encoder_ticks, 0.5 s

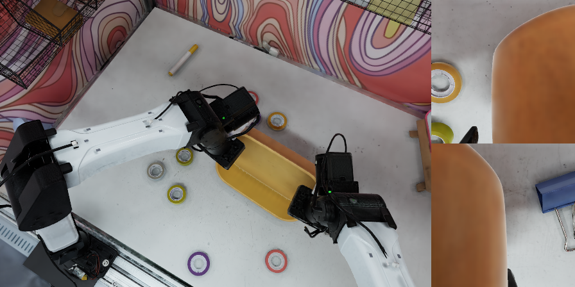R joints 27 103 75 -53 -1 25, 323 -140 75, 14 9 -99, 2 -100 -8, 3. L joints -31 111 88 -54 2 -17, 356 84 89, 18 -15 -97, -24 -97 10, 43. Camera 142 -12 742, 32 18 -93, 47 -88 -1
2352,3217,2900,1445,2033,2335,3,1695,3306,3049,1437,2071,1853,43

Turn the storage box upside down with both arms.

2352,3216,2900,1445,2033,2335,0,1698,3323,3053,1408,2070,1857,44
